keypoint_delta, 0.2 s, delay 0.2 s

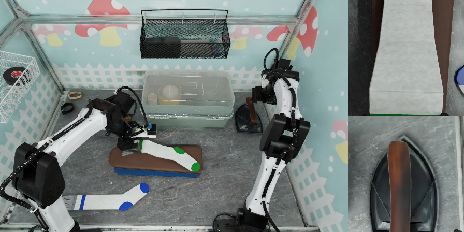R 407 708 636, 3 92 38, 100 0 -8, 66. L -126 721 407, 41 91 -2, 0 -2 -100, 55. Camera 871, 1 79 61, 100 -2 0

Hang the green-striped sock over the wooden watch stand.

R500500500500500500500500500 L495482495504499539505498457
